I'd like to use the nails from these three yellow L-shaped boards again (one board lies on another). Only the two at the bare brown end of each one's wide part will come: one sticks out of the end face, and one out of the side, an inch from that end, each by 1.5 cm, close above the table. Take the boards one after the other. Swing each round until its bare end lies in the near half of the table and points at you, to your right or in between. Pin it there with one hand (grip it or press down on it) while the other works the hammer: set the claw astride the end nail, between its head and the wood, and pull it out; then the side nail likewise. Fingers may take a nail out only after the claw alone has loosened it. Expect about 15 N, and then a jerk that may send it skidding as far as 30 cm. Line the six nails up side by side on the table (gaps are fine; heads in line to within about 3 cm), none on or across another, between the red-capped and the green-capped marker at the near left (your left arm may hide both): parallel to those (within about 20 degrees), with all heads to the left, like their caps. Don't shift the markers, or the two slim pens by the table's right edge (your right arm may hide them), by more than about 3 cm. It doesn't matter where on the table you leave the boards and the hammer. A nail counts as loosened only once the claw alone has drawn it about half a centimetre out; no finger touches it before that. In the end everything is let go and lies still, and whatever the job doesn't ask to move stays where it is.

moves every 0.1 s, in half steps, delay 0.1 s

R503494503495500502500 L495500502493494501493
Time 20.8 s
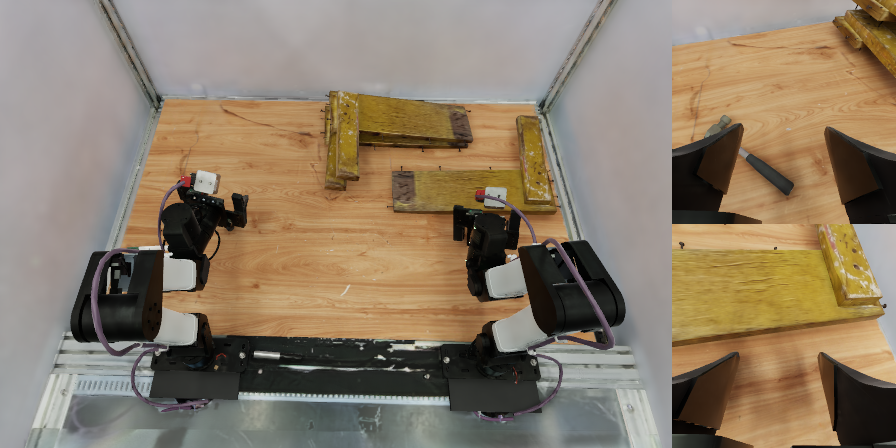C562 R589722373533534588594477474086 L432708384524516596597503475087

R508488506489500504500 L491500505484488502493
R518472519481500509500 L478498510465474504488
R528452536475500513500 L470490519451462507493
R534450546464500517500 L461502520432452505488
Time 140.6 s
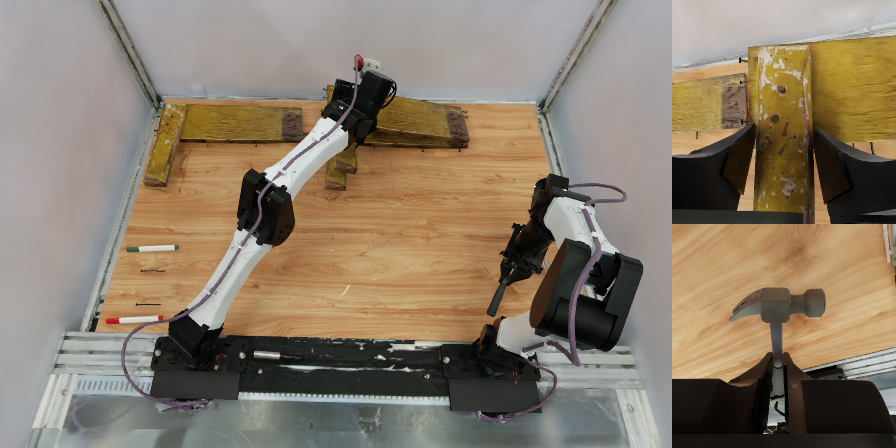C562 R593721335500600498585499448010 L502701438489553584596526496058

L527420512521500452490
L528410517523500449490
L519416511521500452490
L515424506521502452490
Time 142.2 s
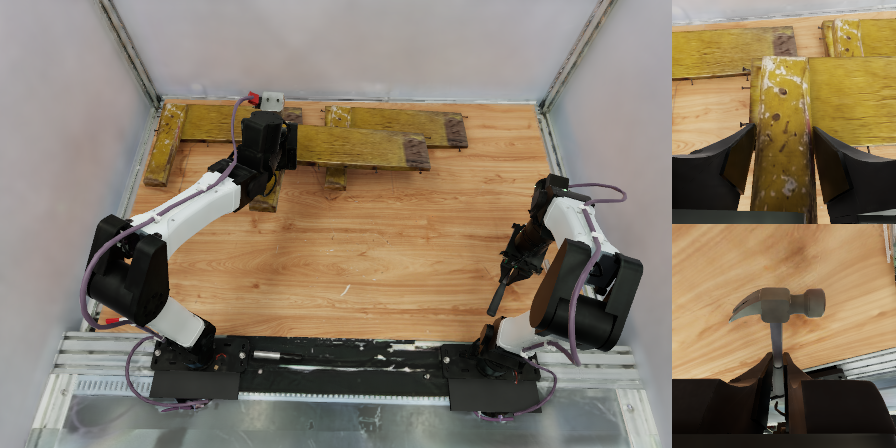C562 R593721335500600498585499448010 L457689397506549587600503491058

L438494427509528491490
L441500426507530490490
R492500508500494500491 L442506424503532493490
R483500514500488500491 L443520420499534493490
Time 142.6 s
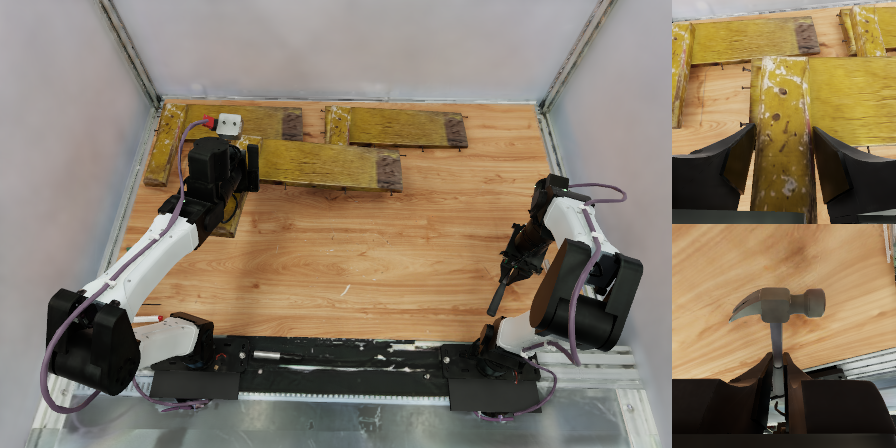C562 R593721335500600498585499448010 L440685384509543590599502488058

R461500538500466500491 L459548429493536495490
R441500559500446500491 L478572440489536495490
R424500582502430501491 L509604465485536494490
R419498593504422500491 L528624482484536493490
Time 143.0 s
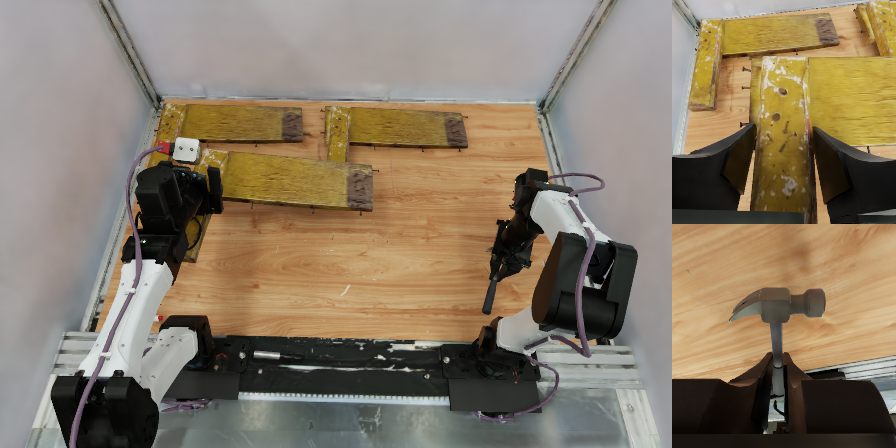C562 R586722340500600496593499463010 L426687373509540591599505488058

R418498597506418501491 L540630494484534491490
R415498598506416501491 L539618502490532489490
R414498600506414501491 L532598506492526488490
R413498597506414501491 L525582507493522490490
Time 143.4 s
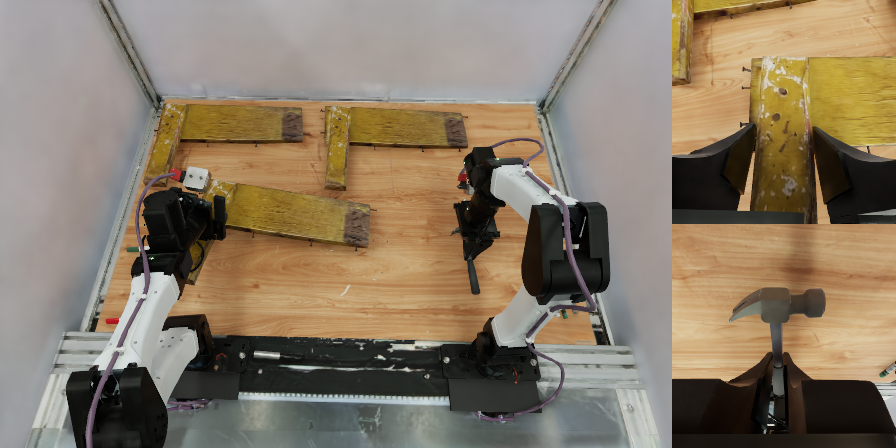C562 R571723356500600496600500510010 L426708368515550585598504481058

R412498594505412502491 L526574501491520491490
R414496591504410502491 L530576491485520494490
R417496584502412501491 L531584485479520493490
R419496578500414500491 L527598475472518494490
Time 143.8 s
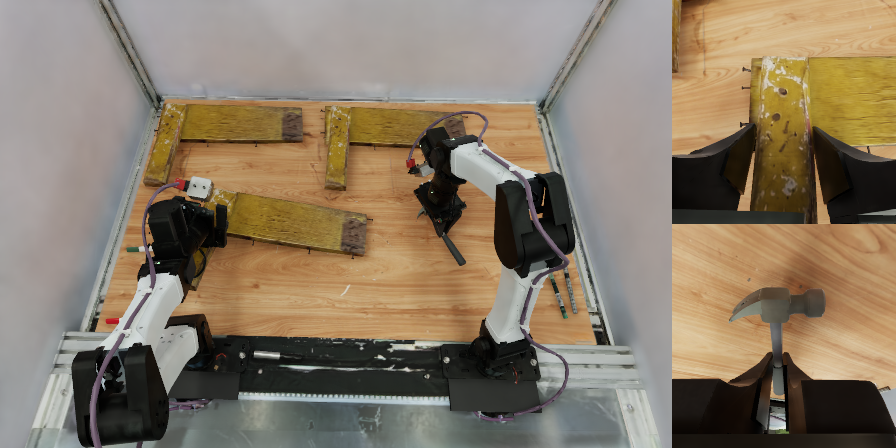C562 R556724372500600500587500550010 L425713368514549586598505481058

R438494556498430499491 L523602469469518497490
R454494539496444498491 L521602463468516499490
R478492514496464498491 L519592462469516501490
R491490505496478498491 L518586464469516501490
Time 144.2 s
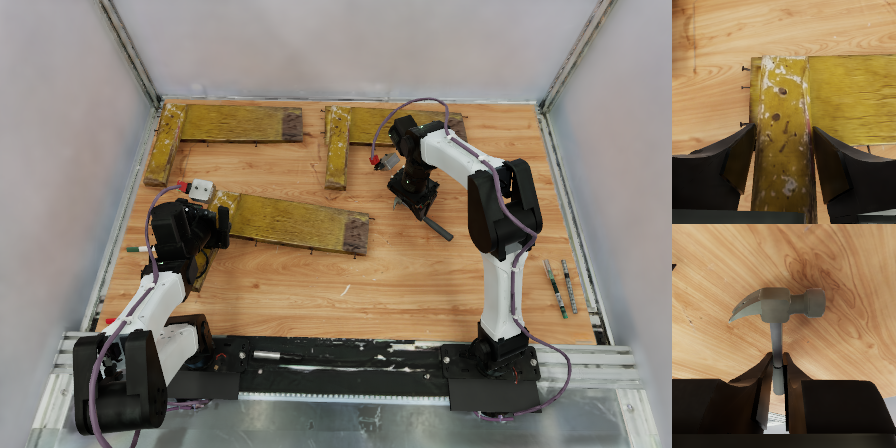C562 R547725380500600500568500573010 L426716368516550585598502480058

R496492498496488498491 L515582465471516502490
R496492500498492499491 L515580465471516502490
R495492502500494500491 L515578465471516502490
R494494504 L517578466471516502490
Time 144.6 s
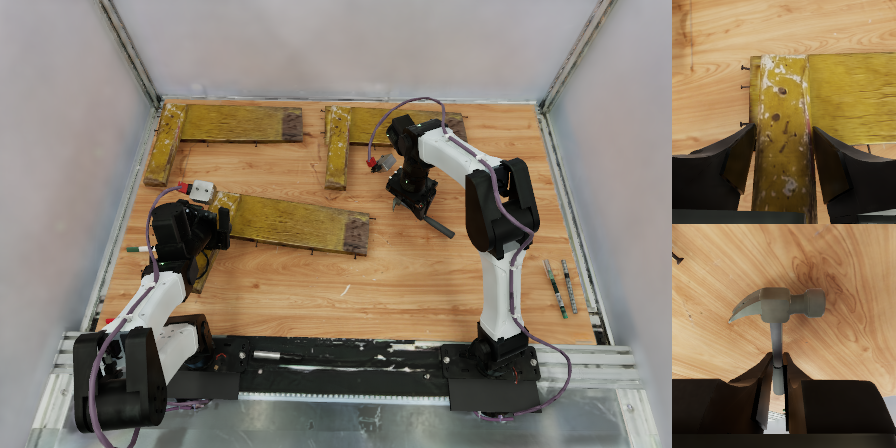C562 R548724380500600499566501575010 L426717368516551584598502480058

R494494504 L515574465473516501490
R495496502 L515566467474512499490
L515558465476510496490
L517552466475506493490
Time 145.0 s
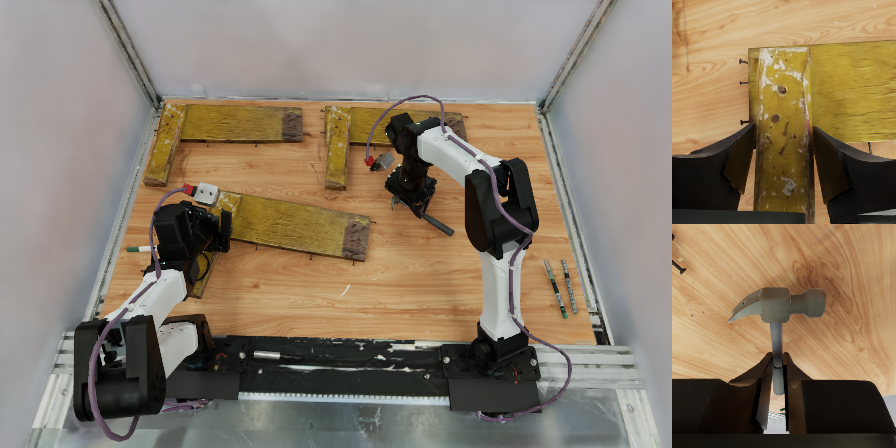C562 R547723381500600499564501577010 L425720368517553583597507475058

L515544467477504492490
L513544466477502492490
L513544466477502492490
L513544466477502492490
R496504500 L510546463476502494490
R490508498 L509548460476502496490
R477516497500502500491 L501558452471500502490
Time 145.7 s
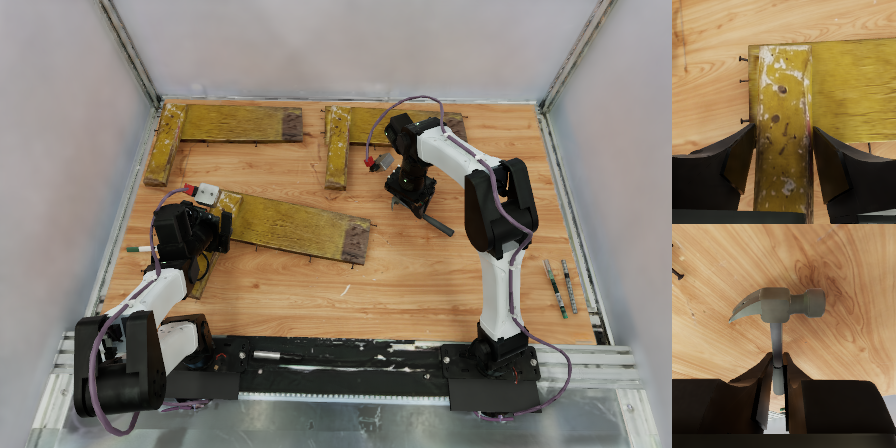C562 R547724380500600498564501577010 L426720368518553583597507475058

R467520496500504500491 L495568443466500507490
R458526497502508501491 L487580435462498512490
R455526498502510501491 L480590426456498515490
R461520504505510502491 L479594423455498517490
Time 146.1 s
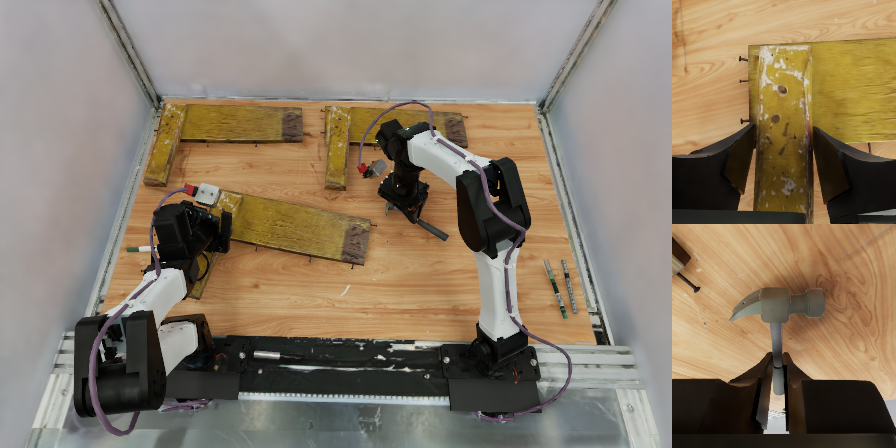C562 R542727378502600495563503577010 L426720368518553583597507475058

R469514510507510503491 L476594421454498519490
R481506513507508503491 L478590422456498520490
R487502514507508503491 L478590422456498520490
R492500514507506503491 L479590423456500520490
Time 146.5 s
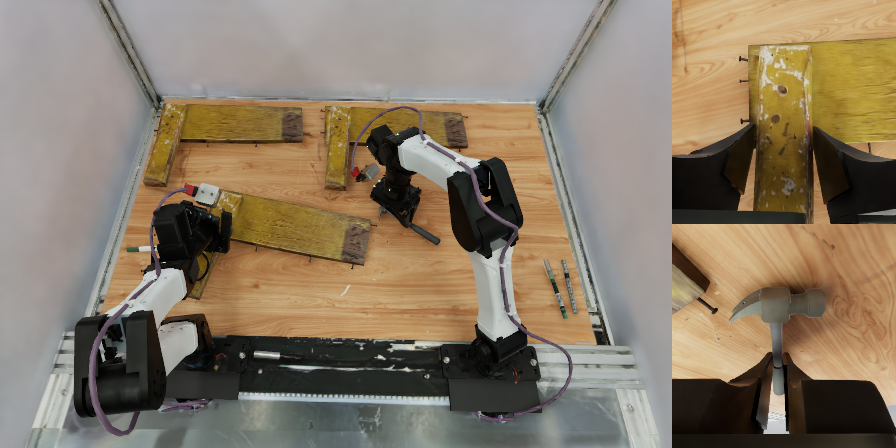C562 R539729377502600496564502576010 L426720368518553583597507475058

R492500512505506502491 L478592422456498520490
R492500512505506502491 L478592422456498520490
R492500512505506502491 L478590422456498520490
R493500510505504502491 L478590422456500520490
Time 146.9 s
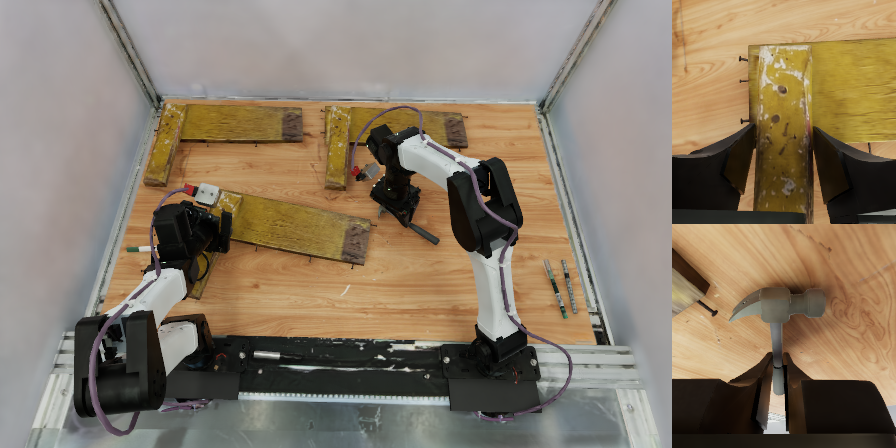C562 R539729378501600497566502576010 L426720368518553583597507475058

R495500507 L478590422456498520490
R498500505 L478590422456500520490
L478592422456500520490
L478592422456498520490
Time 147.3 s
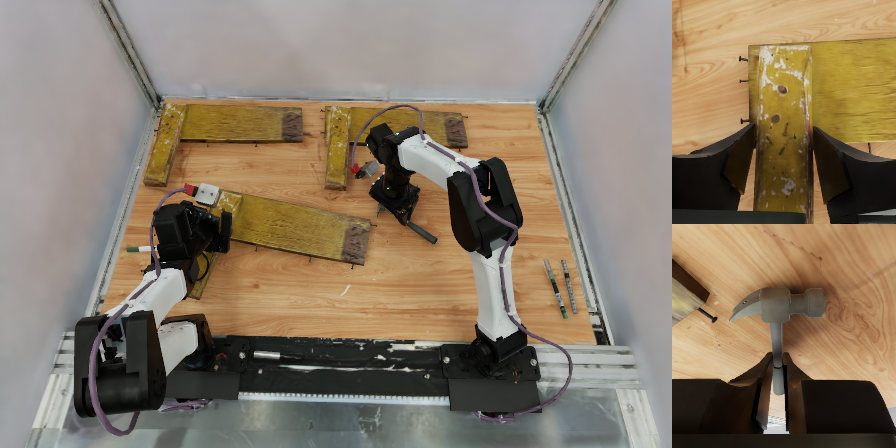C562 R538729379500600498567501575010 L426720368518553583597507475058

L479590423456500520490
L479590423456500520490
R495500496 L478592422456498520490
R489504491 L478590422456498520490
R484506486501500498491 L478590422456498520490
R484508482 L478590422456500520490
R492512479 L478592422456500520490
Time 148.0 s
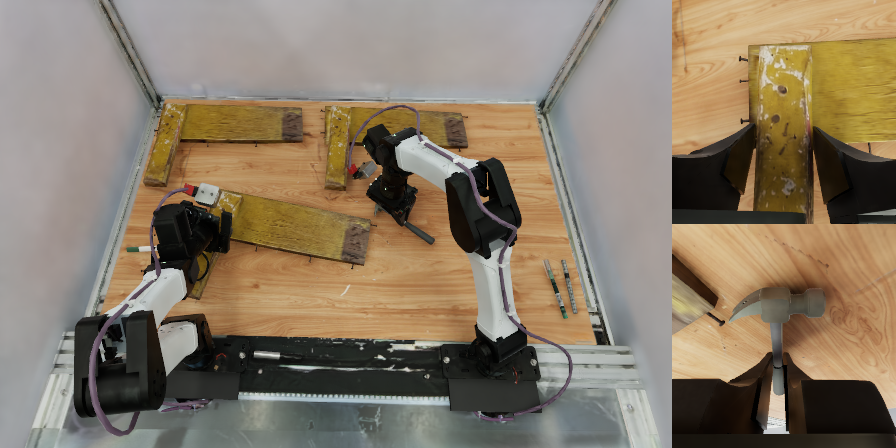C562 R535729378500600499566501575010 L426720368518553583597507475058

R501514474 L478590422456498520490
R507512468 L479590423456500520490
R507506468 L478590422456498520490
R506504461 L478592422456498520490
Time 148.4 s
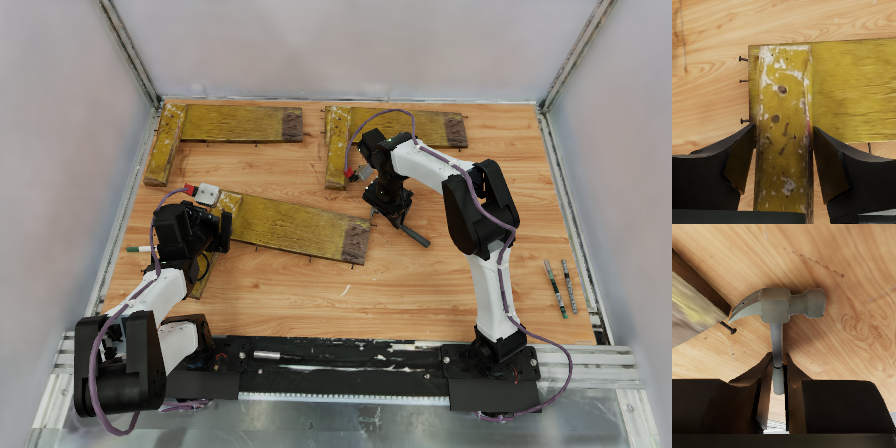C562 R534731377500600501567500575010 L426720368518553583597507475058

R506502457495500496491 L478590422456498520490
R506500452493500495491 L478590422456498520490
R504500447491498496491 L478592422456500520490
R504500443488498497491 L478592422456500520490
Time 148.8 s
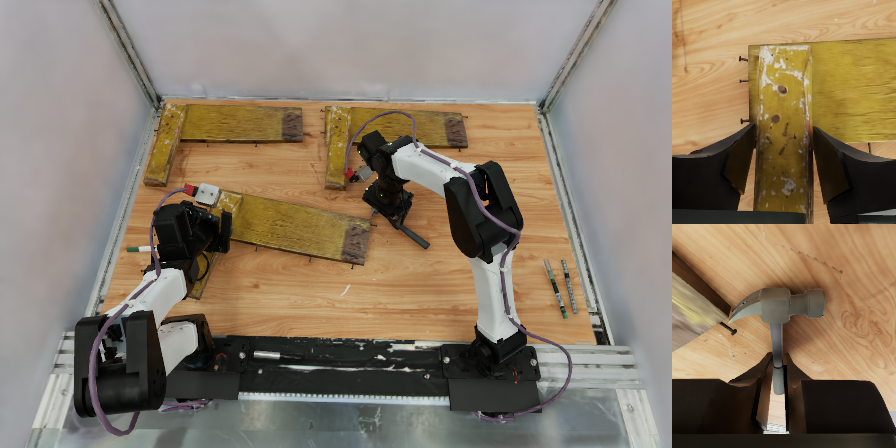C562 R534731377500600505568496573010 L426720368518553583596507475058

R503500438488496497491 L478592422456498520490
R503500440487496499491 L478590422456498520490
R501500439487496499491 L478590422456498520490
R498498445488496501491 L478592422456498520490
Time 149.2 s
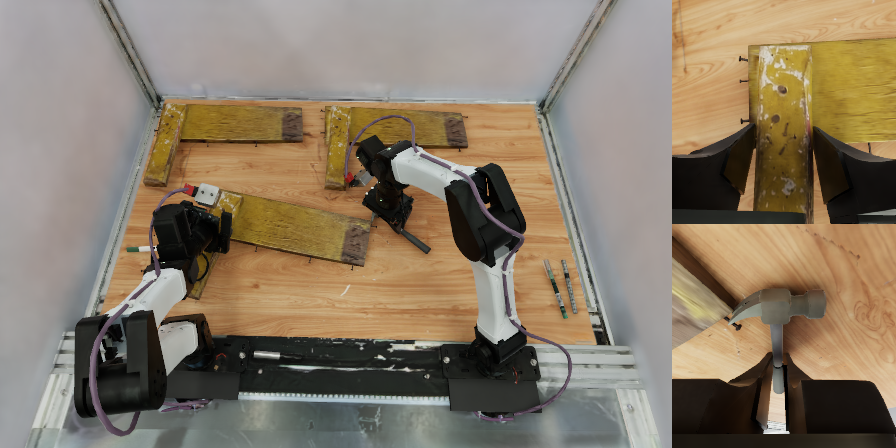C562 R534731373502600504568496574010 L426720368519553583596507474058

R498496451488498501491 L478590422456498520490
R499496453488496501491 L478590422456496520490
R497494457488496501491 L477590424456496520490
R497494457488496501491 L478592422456496520490
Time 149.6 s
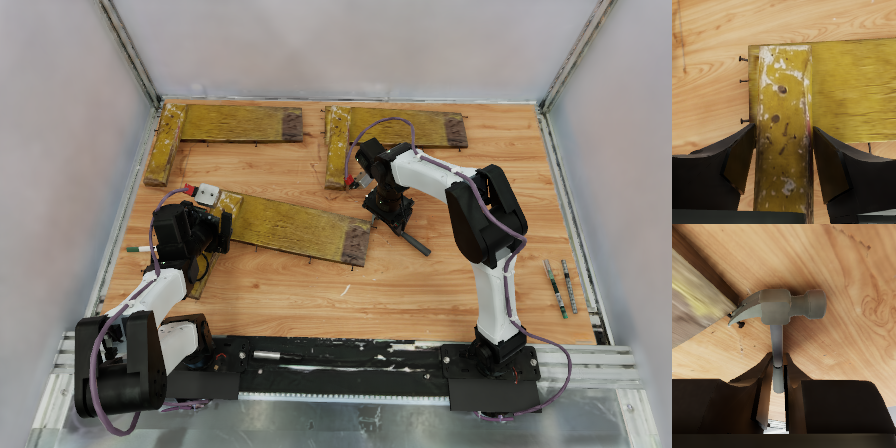C562 R534730372502600504568495573010 L426720368519553583596507474058

R497494457488496501491 L478592422454496519490
R500500500500500500491 L477590424456496520490
L478592422456496520490
L477592424456496520490
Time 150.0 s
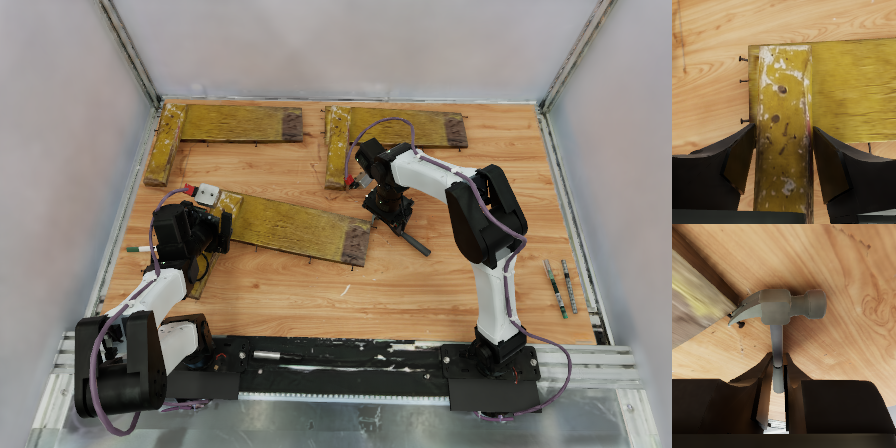C562 R534730372503600504568495573010 L426720368519553583596507474058

L477590424456496520490
L478592422456496520490
L477590424456496520490
L477590424456496520490
L477592424456496520490
L477588424456496520490
L477588424456496520490
L477588424456496520490
L477590424456496520490
R505500498495498502491 L477590424456496520490
R510502498490498502491 L477590424456496520490
R510502493490498502491 L477588424456496520490
R509502489489498504491 L477588424456496520490
R509506484489498504491 L477588424456496520490
R507506479490498502491 L477590424456496520490
R508508473490500502491 L477588424456496520490
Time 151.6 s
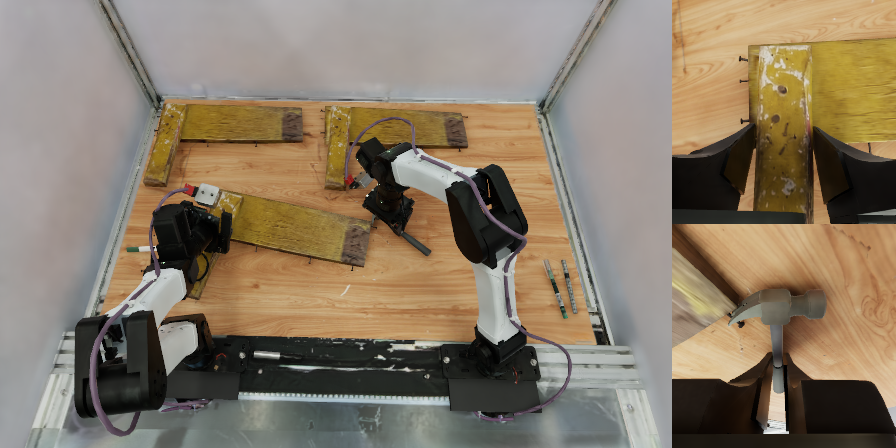C562 R534730372502600504568496573010 L426720368519553583596507474058

R506508468490500502491 L477588424456496520490
R505508463490500502491 L477588424456496520490
R503508460490500502491 L477590424456496520490
R501506459490500502491 L476590426456494520490
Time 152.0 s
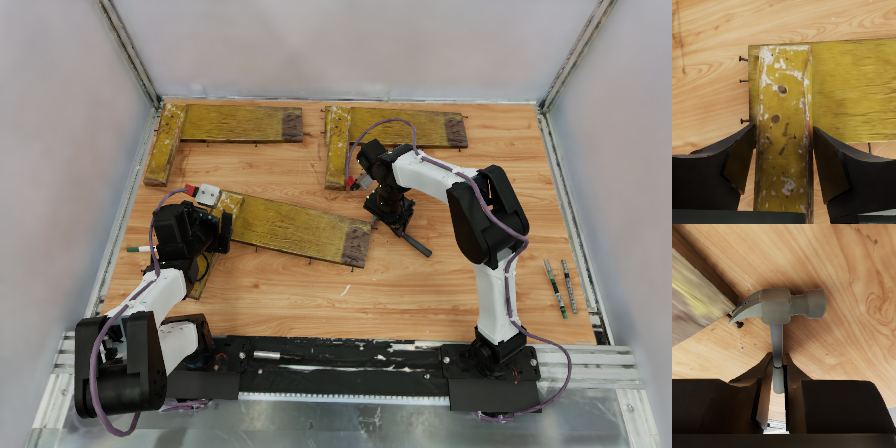C562 R535731371502600504567496574010 L426720368520553582596507473058

R499500458490500502491 L474588425458494521490
R498500464490500502491 L474588425458494521490
R499502467490502502491 L474588425456494520490
R500500471490502502491 L474588425456494520490
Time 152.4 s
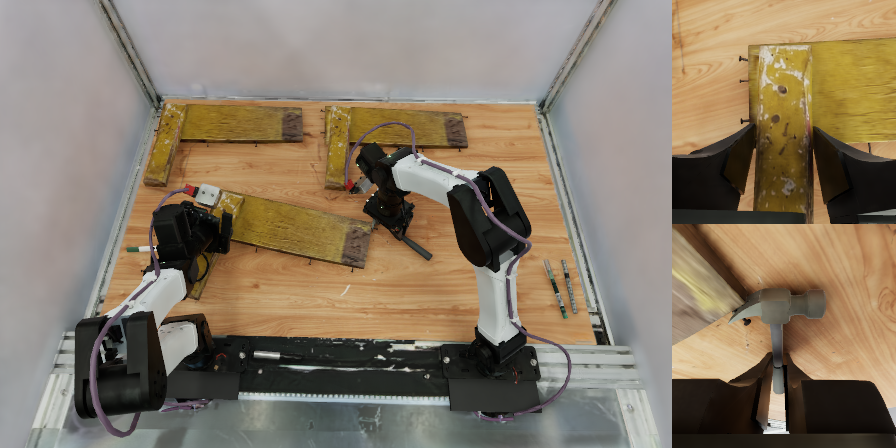C562 R535731369502600504567496574010 L426720368520553582596507473058

R500500471490502502491 L474588425456494520490
R500500500500500500491 L474588425456494520490
L474588425456494520490
L474588425456494520490
L474588425456494520490
L474588425456494520490
L474588425456494520490
L474588425456494520490
L474588425456494520490
L474588425458494521490
L474588425456494520490
L474588425456494520490
L474590425456494520490
L474588425458494521490
R499500497497494501491 L474588425456494520490
R498500495495488502491 L474588425456494520490
R498500495493476501491 L474588425456494520490
R497500492490464502491 L474588425456494520490
R498500499490454502491 L474588425456494520490
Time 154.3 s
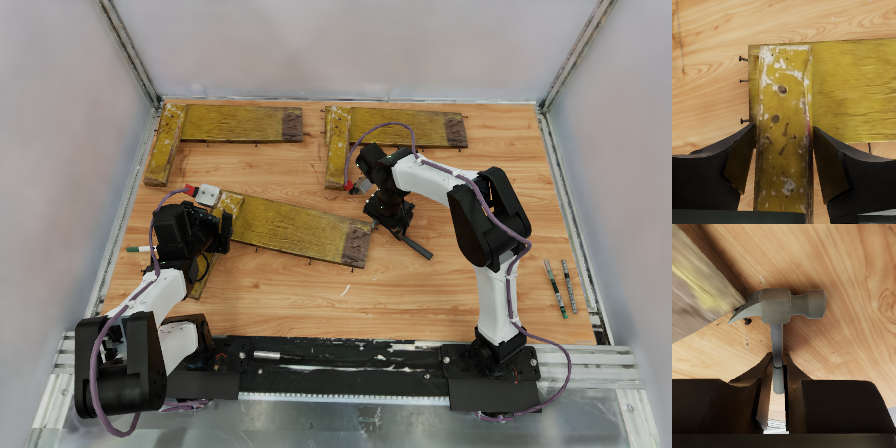C562 R535731370502600503563496578010 L426720368520553582596507473058

R498500504490448502491 L474588425456494520490
R496500509490446502491 L474588425456494520490
R495500511490444502491 L474588425456494520490
R492502512490446502491 L473588427458494521490
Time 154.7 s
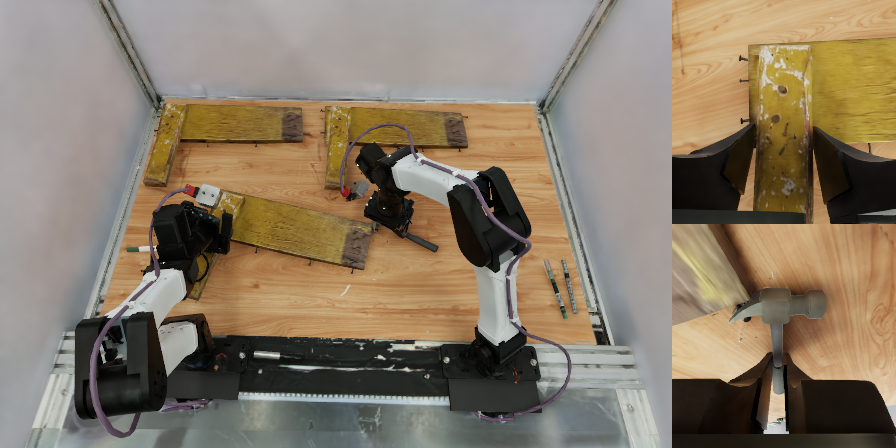C562 R536730371504600503546496589010 L426720368520553582596507472058

R490502513491448505491 L473588427459492519490
R488504512491452505491 L473588427457492518490
R488504512490454507491 L473588427457492518490
R485504513490458507491 L473588427457492518490
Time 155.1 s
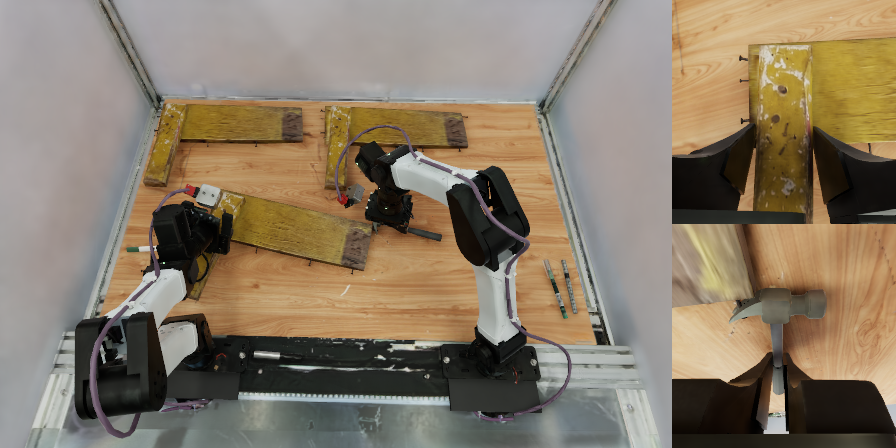C562 R537730374504600503528496596010 L426720368520553582596507472058

R485504513490456507491 L473588427457492518490
R485506515490456507491 L473588427457492518490
R486506518490454507491 L473588427457492518490
R485506520490456507491 L473588427457492518490
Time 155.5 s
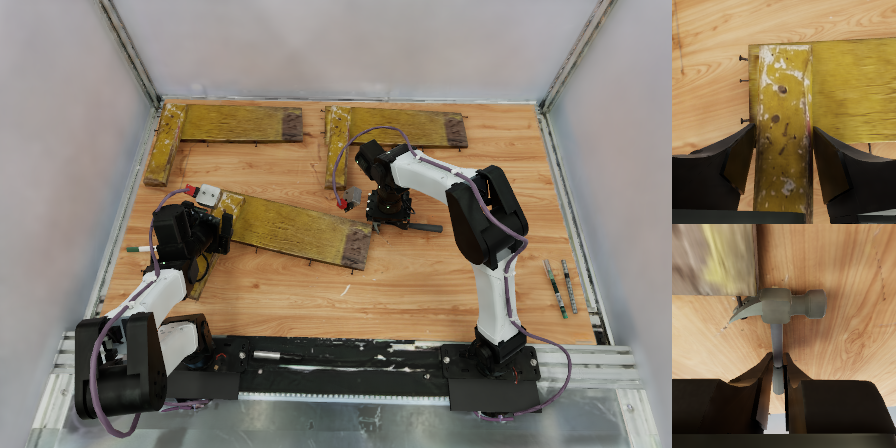C562 R537730376504600503512496599010 L426720368520553582596507472058

R485508520490458507491 L473588427457492518490
R488508517490466507491 L473588427457492518490
R491508516490472507491 L473588427457492518490
R498508505492494508491 L473588427457492518490
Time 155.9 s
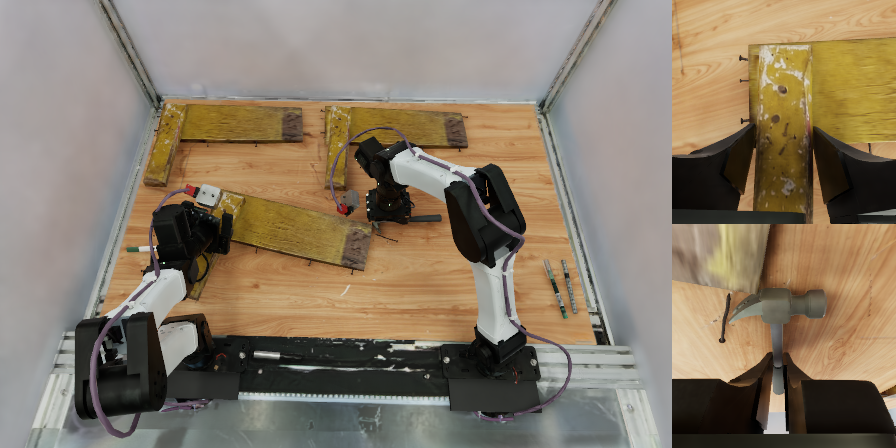C562 R536730379504600503495497600010 L426720368520553582596507472058

R504506495492512508491 L473588427457492518490
R511506485492532508491 L473588427457492518490
R517506477493548506491 L473588427457492518490
R521506472495556507491 L473588427457492518490
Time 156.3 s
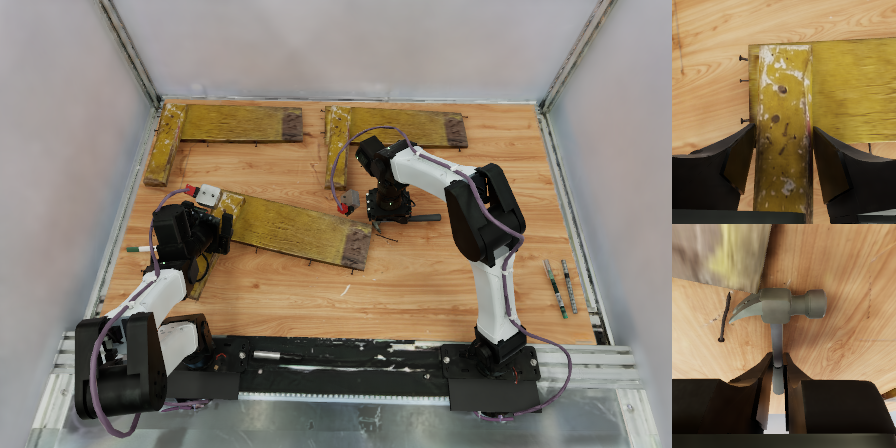C562 R536730378502600501502499600010 L426720368520553582596507472058

R526502470498562505491 L473588427457492518490
R533500469498562504491 L473588427457492518490
R536498468497560501491 L473588427457492518490
R539498487500554500491 L473588427457492518490
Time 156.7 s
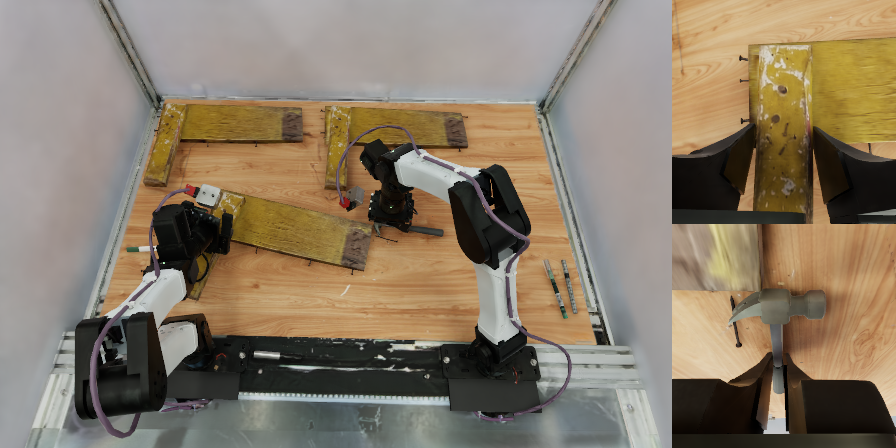C562 R538731372500600498525502597010 L426720368520553582596507472058

R540498504503548499491 L473588427457492518490
R538498532503536497491 L473588427457492518490
R536498553505524498491 L473588427457492518490
R530496559505516498491 L473588427457492518490
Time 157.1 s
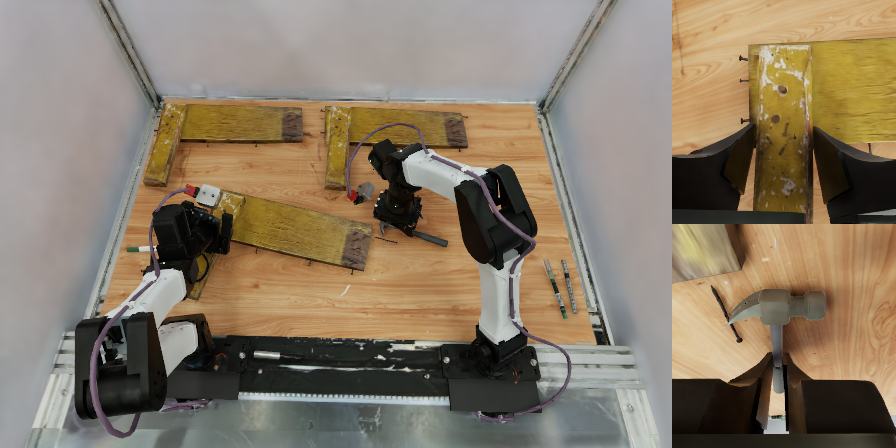C562 R542730372500600497540503591010 L426720368520553582596507472058

R523500561505510498491 L473588427457492518490
R522504540502508496491 L473588427457492518490
R522506525500506496491 L473588427457492518490
R521506518500504496491 L473588427457492518490
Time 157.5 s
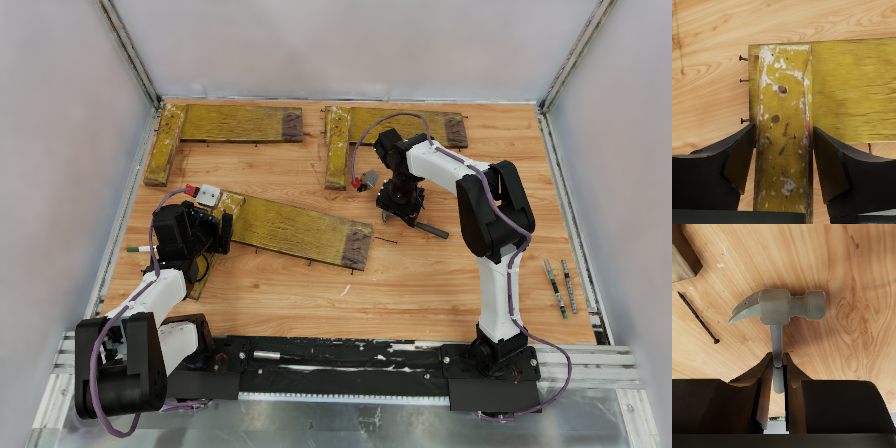C562 R542730377499600499543502590010 L426720368520553582596507472058

R520504520500504496491 L473588427457492518490
R519504522502504496491 L473588427457492518490
R519504522502504496491 L473588427457492518490
R518506519 L473588427457492518490
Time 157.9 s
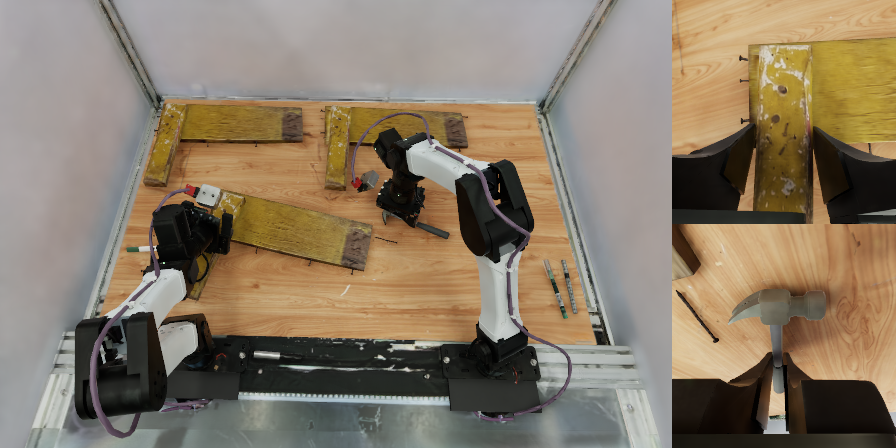C562 R543730378499600498544502590010 L426720368520553582596507472058

R512504512 L473588427457492518490
R506500507 L473588427457492518490
R502498505 L473588427457492518490
L473588427457492518490
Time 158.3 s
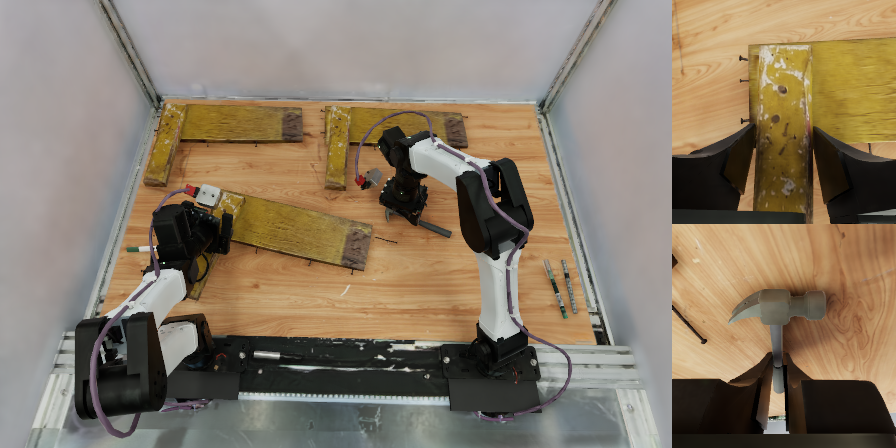C562 R544730379499600498545502589010 L426720368520553582596507472058

L473588427457492518490
L473588427457492518490
L473588427457492518490
L473588427457492518490
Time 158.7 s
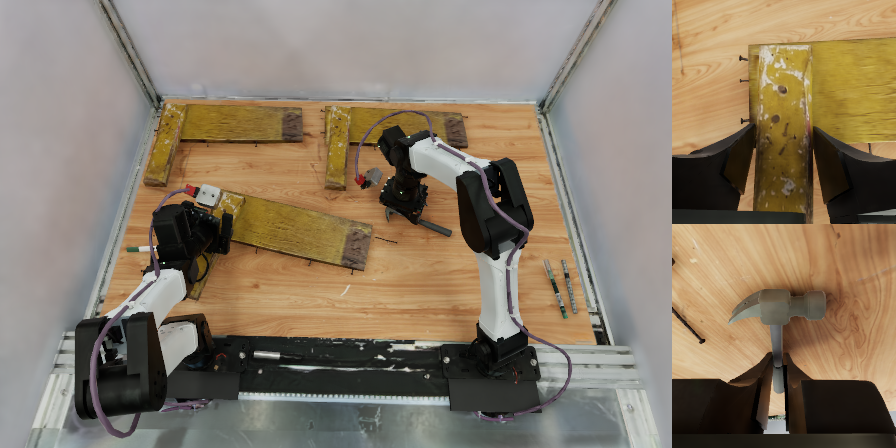C562 R545730380500600499545501589010 L426720368520553582596507472058

L473588427457492518490
R500494500 L473588427457492518490
R501486503 L473588427457492518490
R496472498500508500491 L473588427457492518490
R491460491500516500491 L473588427457492518490
R473462457498542499491 L473588427457492518490
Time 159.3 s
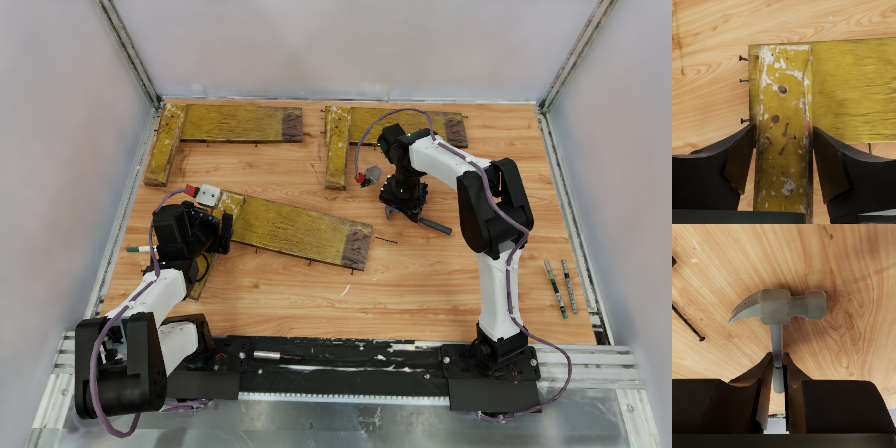C562 R544728381500600499546501589010 L426720368520553582596507472058

R459466425498570499491 L473588427457492518490
R437472391498598499491 L473588427457492518490
R421472367502614501491 L473588427457492518490
R416474360504628502491 L473588427457492518490
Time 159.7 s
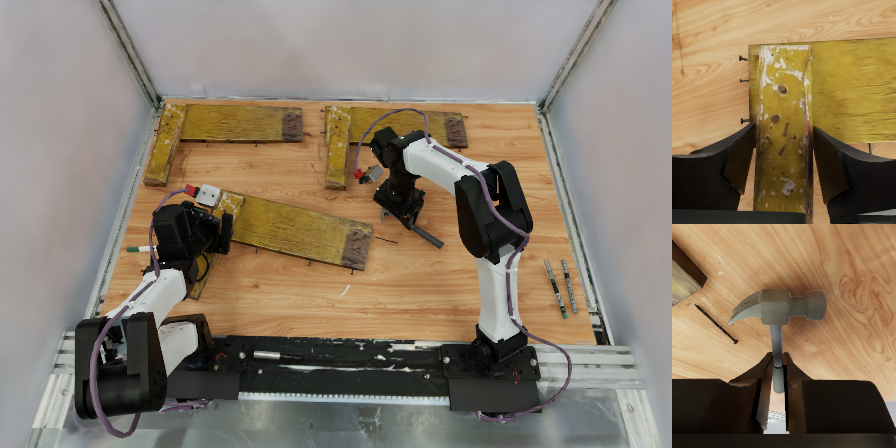C562 R538726369502600497573501568010 L426720368520553582596507472058

R414480363505636502491 L473588427457492518490
R413486372507642503491 L473588427457492518490
R411490375507644503491 L473588427457492518490
R410492377507646503491 L473588427457492518490
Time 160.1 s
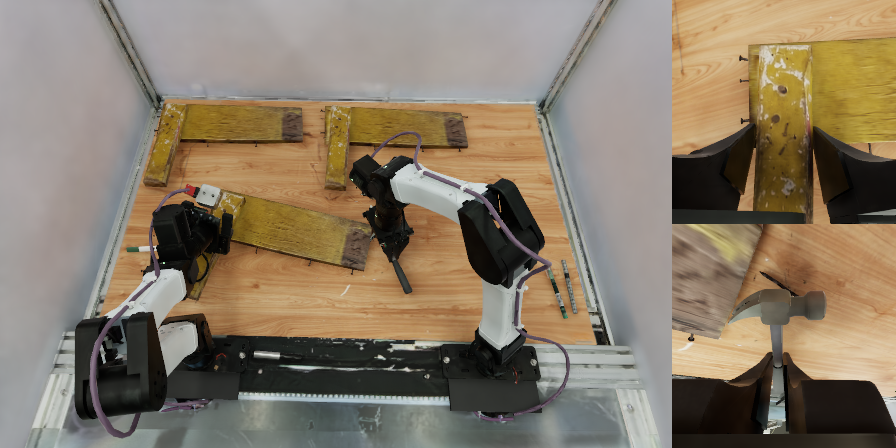C562 R527724347504600496598497517010 L426720368520553582596507472058

R408492378507648503491 L473588427457492518490
R413498389505642502491 L473588427457492518490
R420502399505636502491 L473588427457492518490
R441516436505610504491 L473588427457492518490
